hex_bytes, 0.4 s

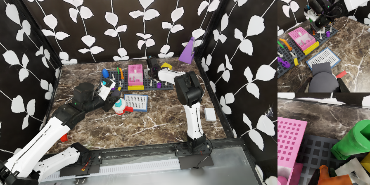R 69 808 706, -13 72 68, 98 -1 20, 13. L -125 610 381, 61 50 62, 72 -2 -69, 36. Camera 880, -1 84 55, 100 1 0

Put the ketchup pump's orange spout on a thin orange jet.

80780480280280C80CFFF800800800800800800FFF
